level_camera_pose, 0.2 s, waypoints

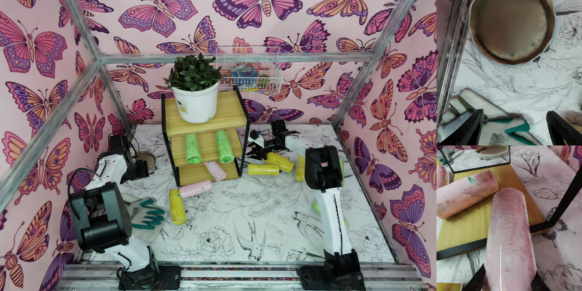R 129 817 644, -88 46 6, 9 4 100, 39. L -348 760 480, -10 93 34, 95 0 30, 69. Camera 867, -1 77 64, 100 1 0
R532704411412546506509504600039 L413690370490593534595500530069

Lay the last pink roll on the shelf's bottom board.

R526705413409542507509502600000 L413690370490593534596500530071
